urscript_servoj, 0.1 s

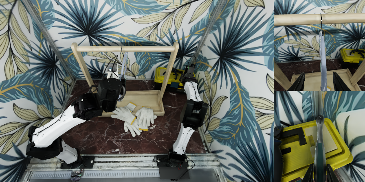R joints -14 117 105 -24 13 9, 555 -488 216, 69 -42 -59, -51 -86 2, 21. L joints -66 91 116 -42 -60 -15, 297 23 486, 98 -8 -17, -8 -100 -2, 49. Camera -107 -60 888, 62 -2 -78, -1 -100 2
servoj([-0.2481, 2.0355, 1.8242, -0.4151, 0.2236, 0.1505]) # right
rq_move(195) # right
servoj([-1.1457, 1.5954, 2.0227, -0.7416, -1.0453, -0.2606]) # left
rq_move(117) # left

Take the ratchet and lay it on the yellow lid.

servoj([-0.2483, 2.0318, 1.7798, -0.3689, 0.2232, 0.1493]) # right
rq_move(255) # right
servoj([-1.1087, 1.6004, 1.9598, -0.6531, -0.9982, -0.2354]) # left
rq_move(115) # left
